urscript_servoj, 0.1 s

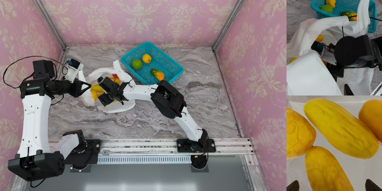R joints 61 131 97 -18 4 15, 287 192 42, 35 49 -80, 71 -69 -12, 86. L joints 11 56 64 -67 39 28, 228 239 260, 51 -54 -67, -54 -81 25, 25. Camera -164 -15 872, 48 -1 -88, -1 -100 1
servoj([1.0619, 2.2878, 1.6851, -0.3150, 0.0689, 0.2704]) # right
rq_move(19) # right
servoj([0.1902, 0.9776, 1.1117, -1.1735, 0.6843, 0.4878]) # left
rq_move(186) # left

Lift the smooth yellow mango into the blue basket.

servoj([1.0490, 2.3530, 1.7240, -0.2738, 0.0268, 0.2317]) # right
rq_move(16) # right
rq_move(206) # left
